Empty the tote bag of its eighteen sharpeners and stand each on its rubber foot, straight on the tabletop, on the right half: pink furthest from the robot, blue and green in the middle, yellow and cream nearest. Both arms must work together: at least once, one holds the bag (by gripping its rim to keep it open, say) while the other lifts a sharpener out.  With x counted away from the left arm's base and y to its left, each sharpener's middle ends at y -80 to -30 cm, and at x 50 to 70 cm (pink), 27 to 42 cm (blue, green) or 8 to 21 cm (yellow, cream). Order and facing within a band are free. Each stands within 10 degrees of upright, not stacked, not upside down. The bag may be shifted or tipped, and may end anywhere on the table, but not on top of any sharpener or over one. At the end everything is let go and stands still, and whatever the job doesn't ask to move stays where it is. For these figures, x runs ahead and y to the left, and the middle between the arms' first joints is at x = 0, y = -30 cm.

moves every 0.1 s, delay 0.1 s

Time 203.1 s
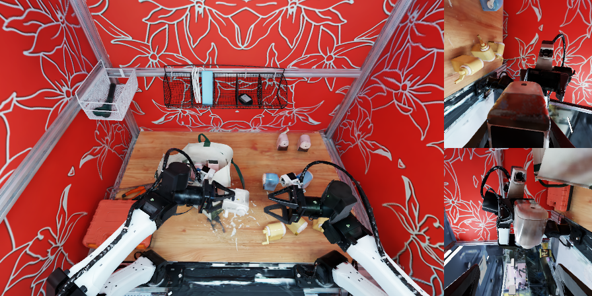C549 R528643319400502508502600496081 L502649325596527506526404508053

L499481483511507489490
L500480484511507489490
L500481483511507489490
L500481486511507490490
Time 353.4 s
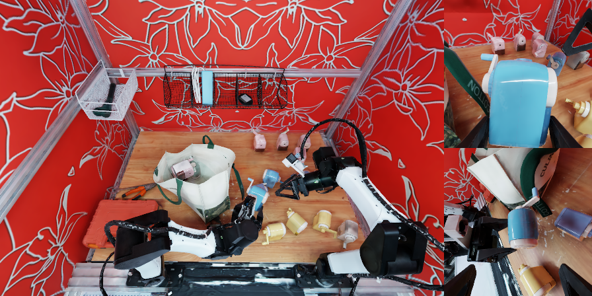C549 R545665342416554502543564564090 L525683337543527586590493457062

L504487497505498491490
L504489497505498491490
R501501502 L503488497504498492490
R501501502 L503485499504498491490
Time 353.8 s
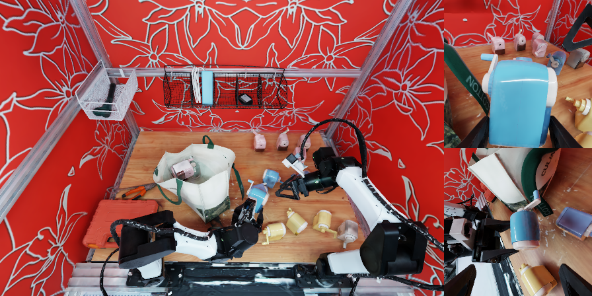C549 R545665342416554501543564564090 L525685336542526587590494458062

R501501502 L503482500503498491490
R501501502 L503482500503499491490
R501501502 L503483500503499492490
R501501502 L503483500503499492490
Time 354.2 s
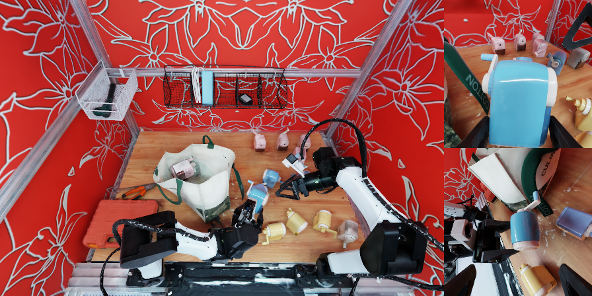C549 R545665342416554501543564564090 L525685336542525587590493458062

L503484500503499492490
L502487499502499494490
L502491499501500496490
L501494500
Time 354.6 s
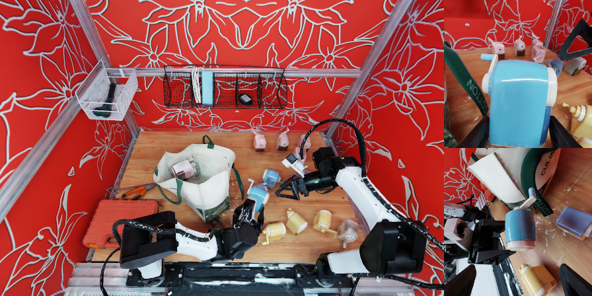C549 R545665342416554501543565563090 L526682336543521588590490459062

L501496500
L500497500
L500497500
L500497500
L501498500
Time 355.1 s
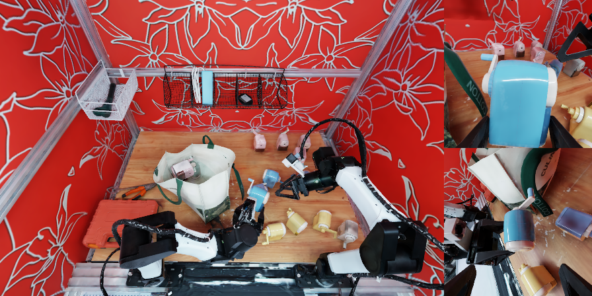C549 R545665342416554501543564564090 L526681336543520588590489459062

hold
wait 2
R493506499497500501500
R487512498495499503500
R478520498492498504500
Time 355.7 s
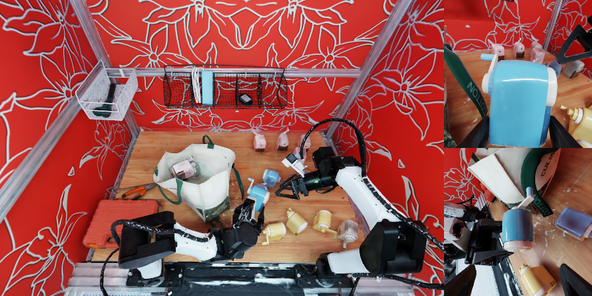C549 R545665342416554501542564564090 L526681336543520588590488459062

R472528496490498506500
R467526497491499506500
R465521499494500506500
R467515502498502505500
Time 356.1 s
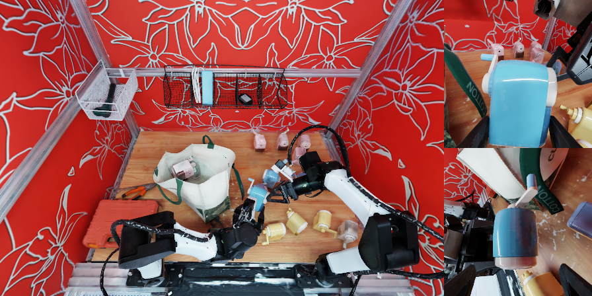C549 R537674340416553493539570560090 L526681336543520588590488458062

R469513503499503505500
R476510504499503504500
R481506505500503504500
R489502505501503503500
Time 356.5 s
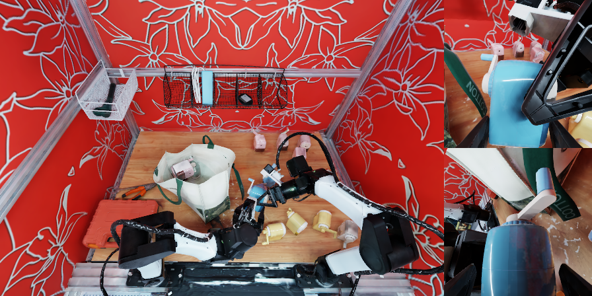C549 R528679339414551491537573558090 L526681336543520588590489458062

R494503503500502502500
R497503501500502501460
R498503500499501501460
R498504499499501500460
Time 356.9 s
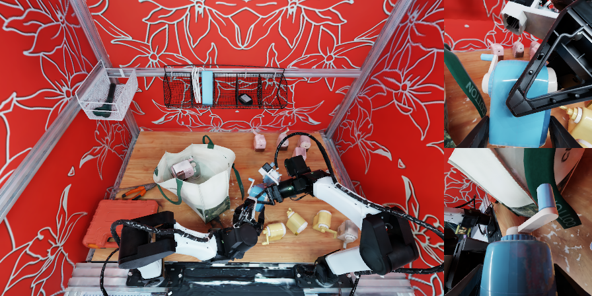C549 R526679341414550493538572558065 L526681336543520588590488458062

R498502496499500502460
R498502497499500501460
R498501497499500501460
R498500497 L500500500500500499520
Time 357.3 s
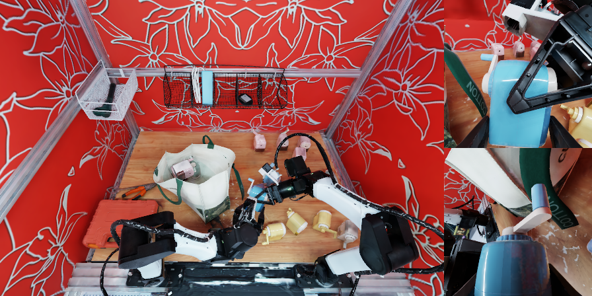C549 R526679341414550494538572558059 L526681336543521588590489458062

R499500497 L501499500500500499520
R499500497 L501499500500500499518
R500497501
R501496502 L498504500
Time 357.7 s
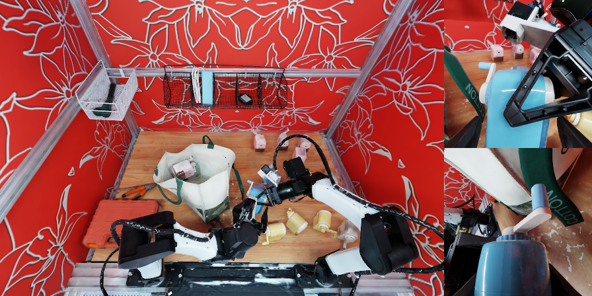C549 R526681340414550492538574556059 L526680336543519588590487458081

R501496502 L498504500
R501496502 L494502490
R501496502 L489501481
R500497501 L482498471
R500497501 L476497465500498503500
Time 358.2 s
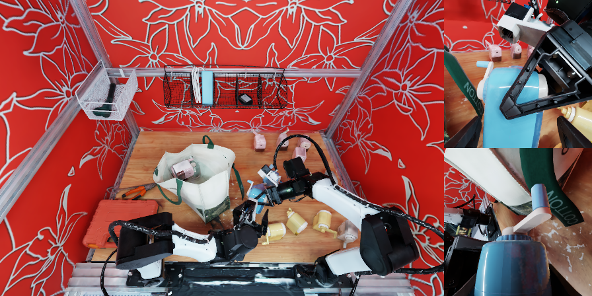C549 R526680340414550493538574556059 L526679332545519587589487456081

R510502505506501498490 L475500475502498510511
R520506510510503495490 L476504486503499517511
R533508515514506493490 L479509497504499524506
R541511516516507490490 L481510502505500527500
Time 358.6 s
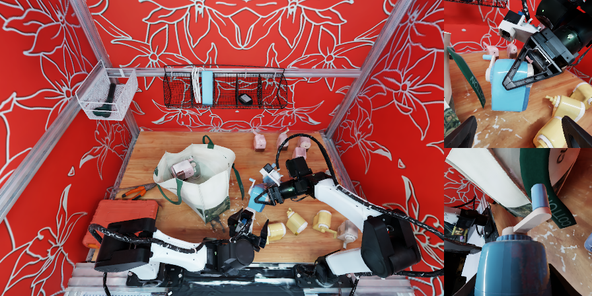C549 R528679342414551498539569561059 L523675323547519586588490454091

R537512512513506490490 L485510503505501526500
R538511512513506491490 L487504504505502525500
R540509512513507492490 L489498505505503524500
R539508512513508492490 L490495506504503522500
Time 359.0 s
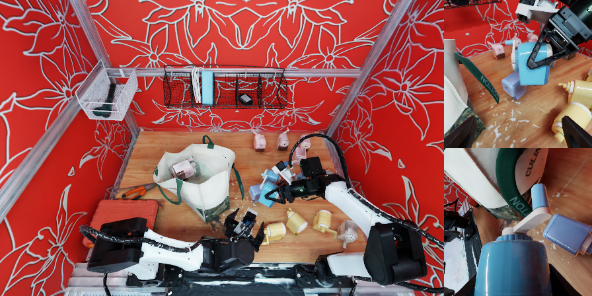C549 R540680347418555514549556567059 L519677323544526586587511452091

R538509513514507491490 L489493508504504523500
R538512515516506491490 L488493509503505525500
R534514515514505491490 L489495509503504523500
R534519515515504489490 L487491510503505524500
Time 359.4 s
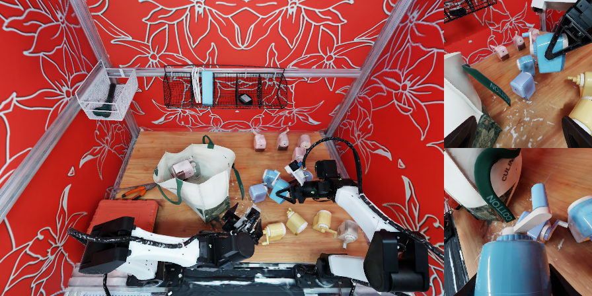C549 R553682351423557529558543569059 L517673326543530585582528450091

R534522516516502487490 L485490512502505526500
R531521514515501487490 L485489512502505523500
R532525513515500485490 L483483514502505524500
R532529512514499483490 L479481516501506526500
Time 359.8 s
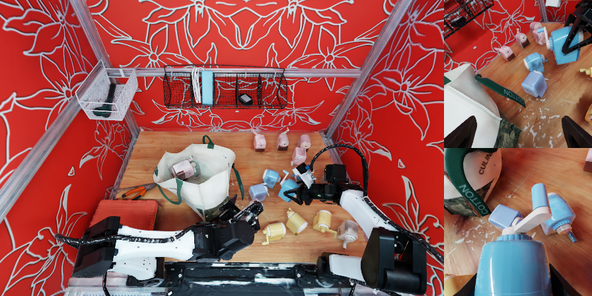C549 R562686355431560540564526572059 L515667330540535585574543448091

R529530510511500485490 L480483515501505524500
R523530508508500487490 L477480515501506522500
R518528507506499489490 L476481515500506523500
R516529506505500491490 L473478518499506524500
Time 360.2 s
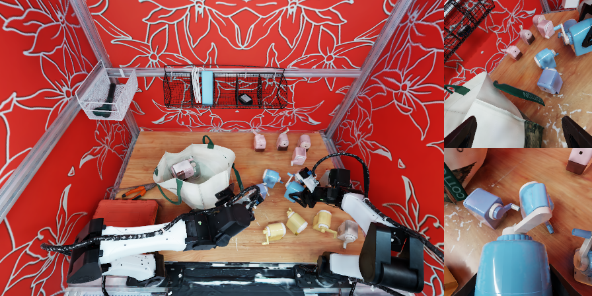C549 R570693357438563547566510574059 L510659336536540584563556446091

R513523505503500493490 L480484511499505518500
R509521503502501495490 L478485509499506517500
R506518503501501497490 L475486509499506518500
R505520502 L471479515499505519500
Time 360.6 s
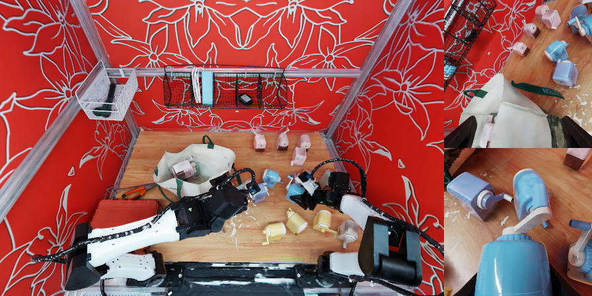C549 R572699358441564549566503575059 L504651341533545583552565445091

R504518501 L477480511499504514500
R504514501 L476481509499506515500
R504510501 L473484509498507517500
R504509500 L468480513498506518500
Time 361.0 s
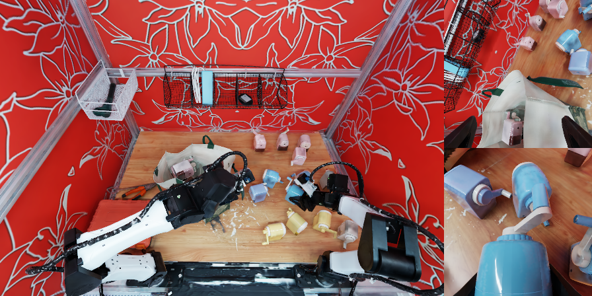C549 R572701358441564550566501575059 L497643347529548583542571444091

R504509499497501499490 L475484508498505514500
R504510498497501499490 L476487507497507516500
R503508498497501499490 L473491510496508519500
R502505499 L470489514496508520500
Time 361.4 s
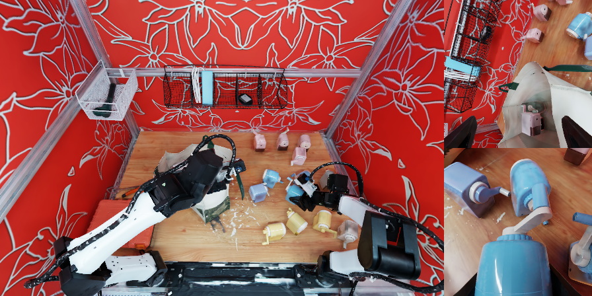C549 R573703358442564550566502575059 L488635352526550582532576443091

R501502500 L470492517494510523500
L472500519492513526500
R500504500 L476513522489515527500
R500507500 L480523521487517528500
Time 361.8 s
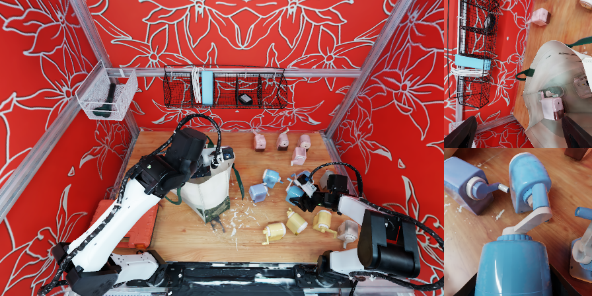C549 R573704358443565549566502575059 L477628361519555581515580442091

R500511500 L487534520484519526500
R500513500 L491539519483519525500
R500510501 L495544517482519522500
R500506502 L496547515482518519500
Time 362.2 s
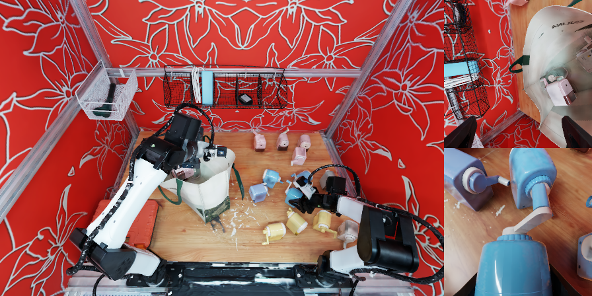C549 R573707357442566548566504575059 L472636370514569571488572432091

R500501503 L498537508486515514500
R500501502502500500519 L498537506486514512500
R500501501501500500519 L499538505486514511500
R500502500500500500518 L499537505486512510500
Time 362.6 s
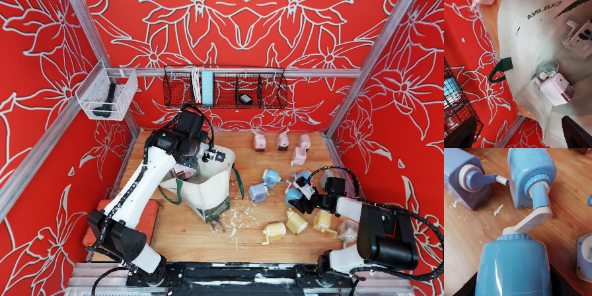C549 R573708358443565550566502575068 L471647375511580559468559426091

R499502498 L498543504484512510500
R499503498 L499545503484512509500
R499502498 L499539501486511508500
R499502498 L499542498485511508500
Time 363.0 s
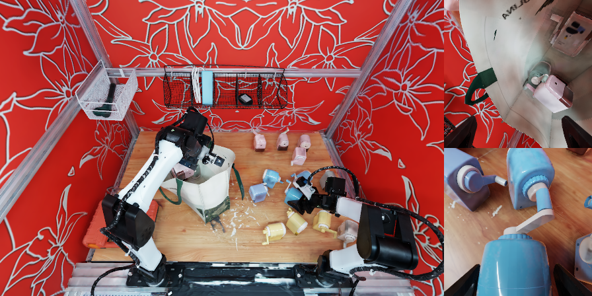C549 R573708359443565550566501575078 L471659379509587548455546424091

R499501498 L499546496483512508500
L498540494485509506500
R502497497 L497544492483510507500
R504493496 L497547489482510507500
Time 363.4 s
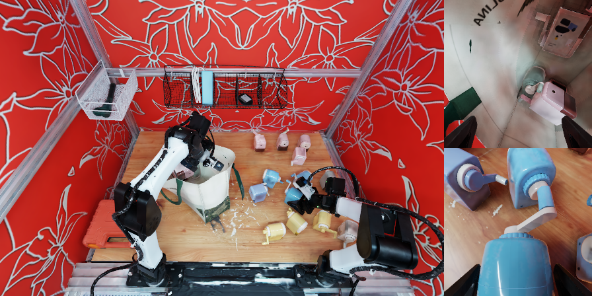C549 R573708358443565550566502575078 L471670381507592539445536425091

R504492496 L497540487484508506500
R506482495 L496545485482509506500
R508474495 L496545482482509506500
R508474497 L496541482483508506500
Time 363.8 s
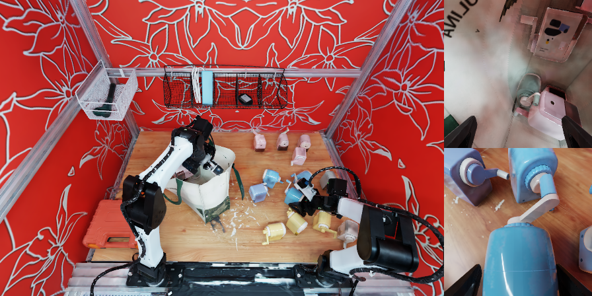C549 R575708356443567548567504574078 L472679381505595530437526427091

R507471496503498501500 L496538481483507505500
R504473494502498502500 L496531482485505504500
R504473493502498502500 L496527482487505504500
R503474495502498502500 L495525482487504503500
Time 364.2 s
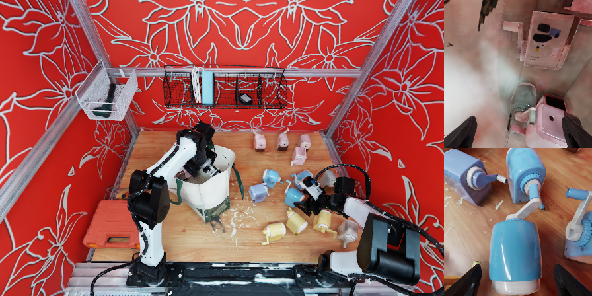C549 R578702354444567550568502573078 L472687380502598522432518429091

R501479496502497502500 L495522482488503503500
R500481497502498502500 L496519483489502502500
R500481498502498501500 L495516483490501502500
R501480498503498501500 L495515483490501502500
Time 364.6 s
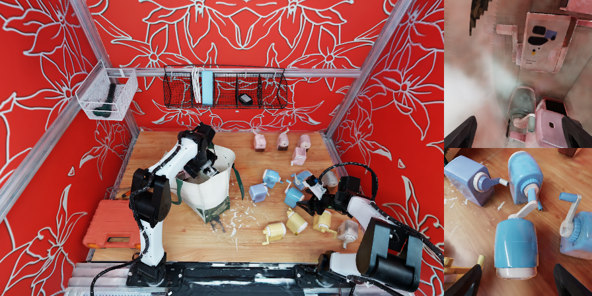C549 R579699353444567549568503574078 L472689380502598520430515430091

R502478500503498501500 L495515484490501502500
R502479499503498501500 L495514484490501502500
R501481500503498502500 L496513486491500502500
R499484500503499502500 L496508489494500501500
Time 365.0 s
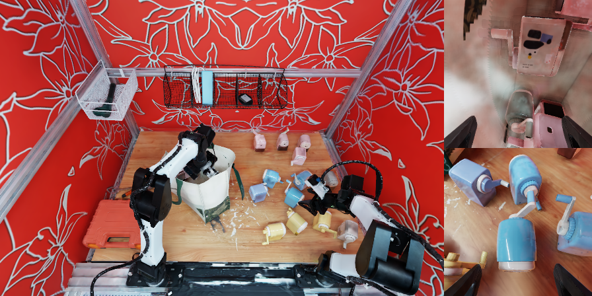C549 R581696352444567549567503574078 L472691378501599516429512430091

R498486501503499502500 L498503493497500501500
R498487502503499501500 L499500497
R498487502504499501500 L500498500
R499487503504499501500 L500498501
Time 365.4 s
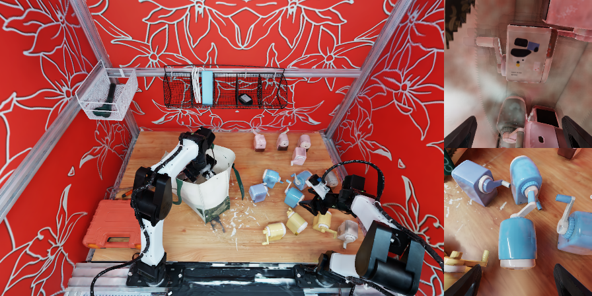C549 R581695352444567548567503574078 L471693376500599511429508430091

R499488503503499501500 L500498502
R499492502 L501498502
R500497500 L500498502
L500498502
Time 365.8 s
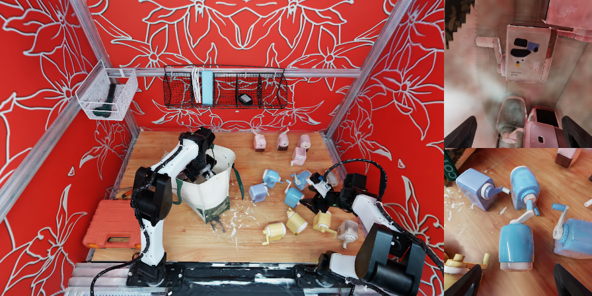C549 R580692352443565550567502575078 L471693376500599511429508430091

L500498502
L500498502
L500498501
L501498501
L500498501
L500498501
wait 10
L502507499501498499500
L503515497501495498500
L504527494501495498500
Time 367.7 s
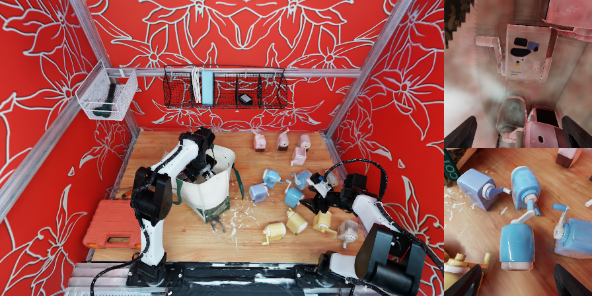C549 R580692352442565550567502575078 L470694376500599511429508430091

L506534494501494499500
L509534497502495498500
L511530500502497498500
L509523501502497498500
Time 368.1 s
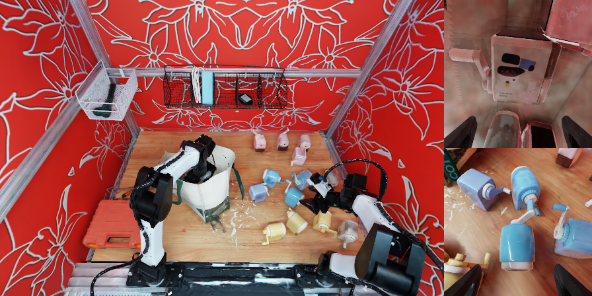C549 R580692352442565550567502575078 L471703373499599511432507427091

L508521501502498499500
L507522499
L507522497
L505521497
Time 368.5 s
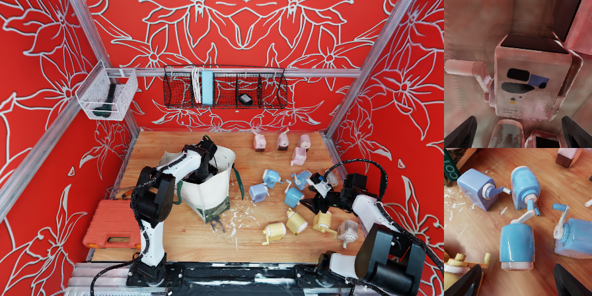C549 R580692352442565550567502575078 L473707374501599514432511427091

L504519497498498500500
L503521496497498500500
L503522496497498501500
L503525494496498501500
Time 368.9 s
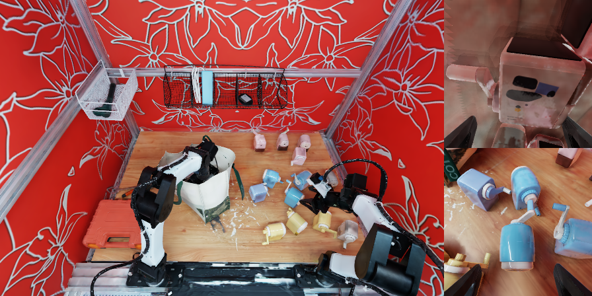C549 R580692352442565550567502575078 L474708374502599516432513427091

L503525493496498501500
L502522493496498501500
L501519494496498501500
L501517495496499501500
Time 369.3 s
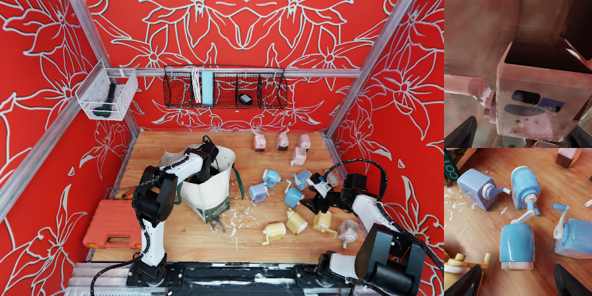C549 R580692352442565550567502575078 L474710374502599516433513427091

L501517494496499501500
L501516494496499501500
L501516494496499501500
L501514494497499501500
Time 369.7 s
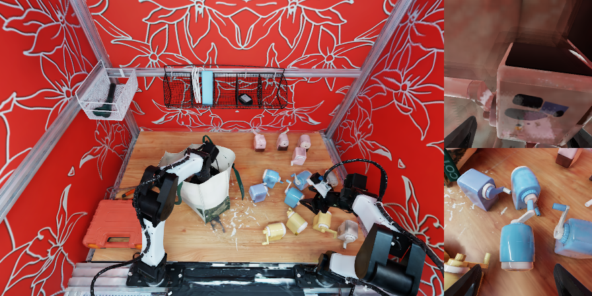C549 R580692352442565550567502575078 L474711374501599515433512427091

L500509495
L501503498
hold
hold
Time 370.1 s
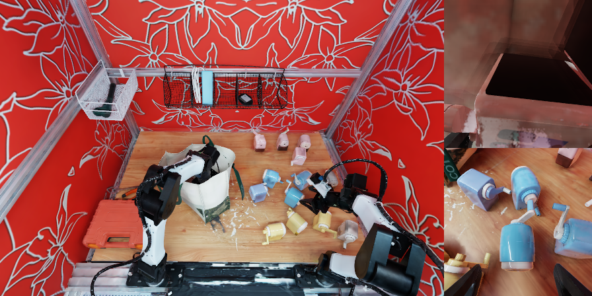C549 R580692352442565550567502575078 L474715372500599512433509426091

hold
hold
L500499500500500500460
L500499500500500500460
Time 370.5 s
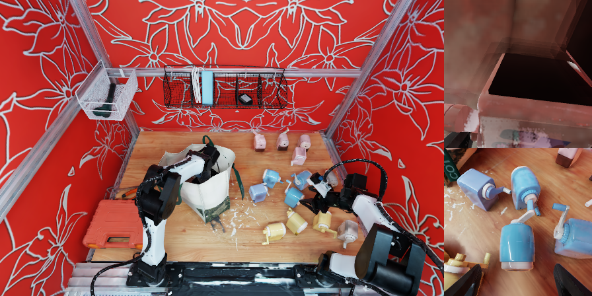C549 R580692352442565550567502575078 L474715373500599513433510426084

L500499500500500500460
L500499500500500500460
L500499500500500500460
hold
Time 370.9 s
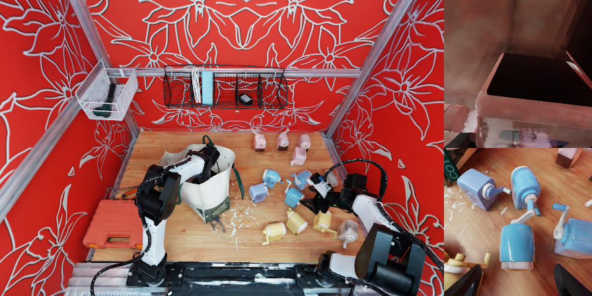C549 R580692352442565550567502575078 L474715373500599513433510426077

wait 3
R497499501 L496492502
R494497502499499500500 L493485505
R490494503498498499500 L490474509501498498490
R487492504496498499500 L489463512502497497490
R484487507496498498500 L489455513504492494490
R484484509496498498500 L493449511506489492490
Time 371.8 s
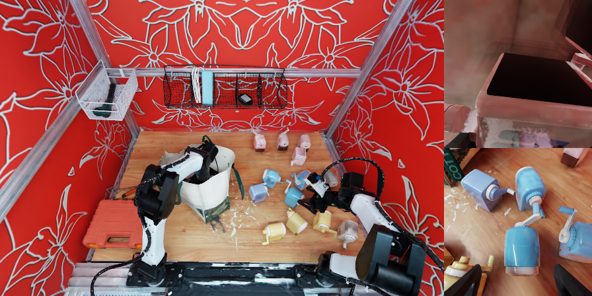C549 R577692352441566547565503576078 L472710375500599512436509424077

R482483508495499498500 L496445508507486490490
R481483507494500498500 L498443507507483488490
R480484506493500498500 L497444506507481487490
R481484506493501498500 L495445504506480487490
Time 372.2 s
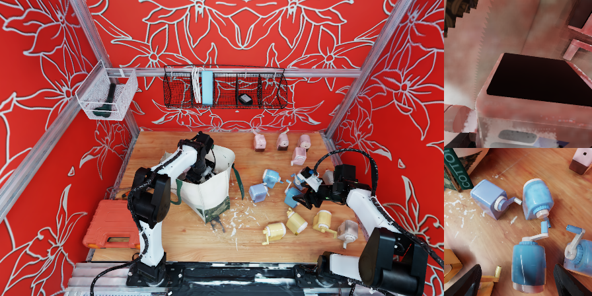C549 R571687354441569542561505579078 L471698377505598517447517417077

R481484506493502498500 L494446502505479486490
R480485505493503498500 L495446501505479486490
R479485504493503499500 L494446499505478485490
R479485504493504499500 L494446497505478484490
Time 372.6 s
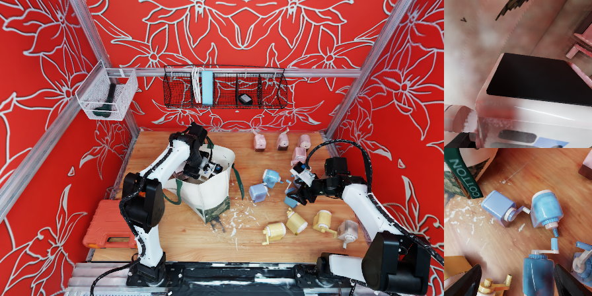C549 R564683355441572537560508579078 L469686378511597521466524409077

R480484505493504499500 L493446496504477483490
R479484505493505499500 L493446495503476483490
R479485505493506499500 L494448494503476482490
R479486504493506499500 L494450492502476482490
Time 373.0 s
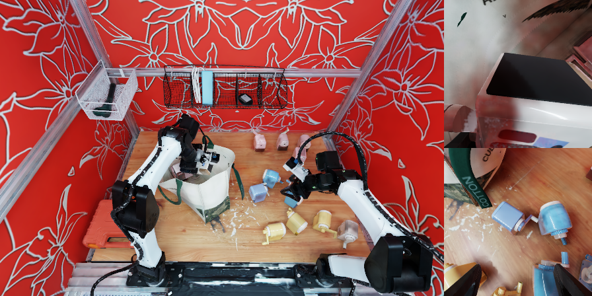C549 R557678355442575533561512578078 L467674377518595526491528404077

R479485504494507499500 L494452490501476482490
R479484505494508500500 L494453490501476481490
R479484505494508500500 L495456490500476481490
R479484506494509500500 L495458489499476481490
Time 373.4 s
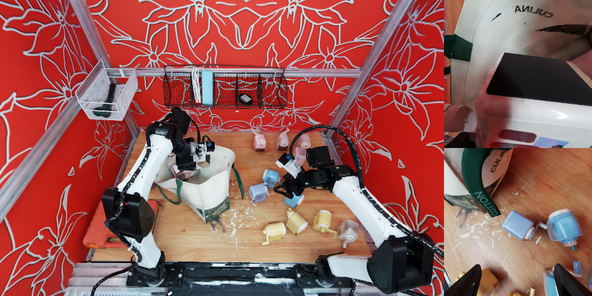C549 R549674355444576531564516575078 L464664374524593529517525405077

R478484506495509501500 L496460490499476481490
R478483505495510501500 L497462489498477481490
R478483506496510501500 L497464489498477481490
R478482507496511502500 L498464489498477481490
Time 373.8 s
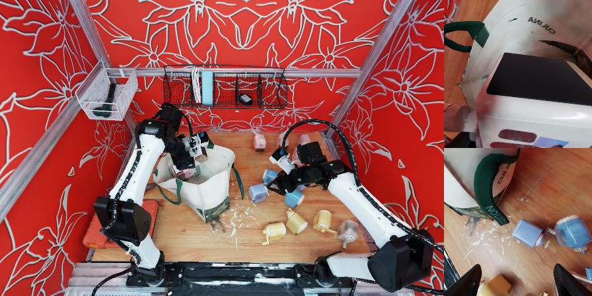C549 R542669355445578530567521571078 L462657371530591529543515411077

R478482507496511502500 L498466490497477481490
R477482507497512502500 L499467491497478481490
R477481508497512502500 L499469492496478481490
R477481508498512503500 L500470492496478481490
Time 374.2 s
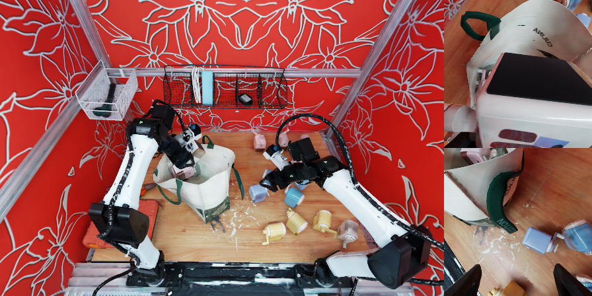C549 R535665355446578531572525565078 L461652369536589529563500423077

R477481510498512503500 L501471492496479481490
R477481509498513504500 L501472492496479481490
R476480510499513504500 L502473493495479481490
R476480510499513504500 L502474495495479481490
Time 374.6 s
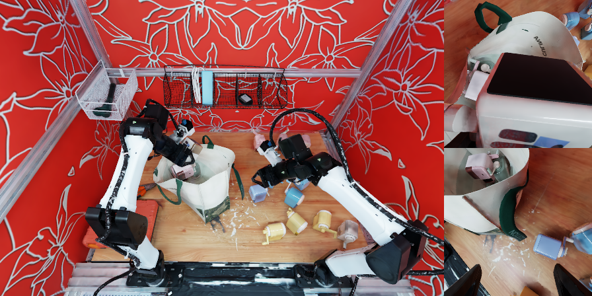C549 R528660355446578533577529557078 L460649366542586529578483439077

R476479510500512504500 L503475496494480482490
R476479510500512505500 L503476497494480482490
R477480510500512505500 L503476497494481482490
R476479510501512505500 L503478498493481482490
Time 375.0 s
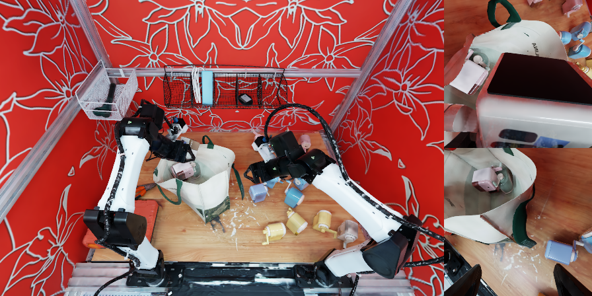C549 R521655356447576537580532550078 L460647365548583528585465460077

R475479510501512505500 L504479498492481482490
R475479509502512505500 L505479499492481482490
R475479510502512505500 L506480500492481482490
R476478510502512506500 L505482501491482482490
